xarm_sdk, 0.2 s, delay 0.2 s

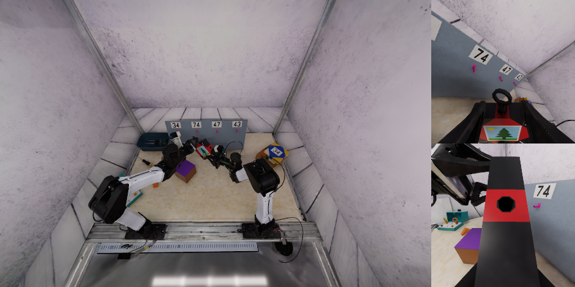R 391 -25 176, 47 88 2, 88 -47 -7, 30. L 422 67 274, 88 -46 -8, -27 -65 71, 56. Camera -142 -67 893, 66 0 -75, 0 -100 0
right.set_servo_cartesian([390.5, -24.6, 175.7, -76.8, -85.9, -41.1])
right.set_gripper_position(293)
left.set_servo_cartesian([421.5, 66.7, 274.2, 96.3, -44.4, 58.1])
left.set_gripper_position(548)

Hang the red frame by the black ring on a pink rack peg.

right.set_servo_cartesian([390.5, -24.6, 176.2, -76.8, -85.9, -41.1])
right.set_gripper_position(0)
left.set_servo_cartesian([434.6, 62.0, 270.3, 97.1, -44.4, 56.6])
left.set_gripper_position(549)
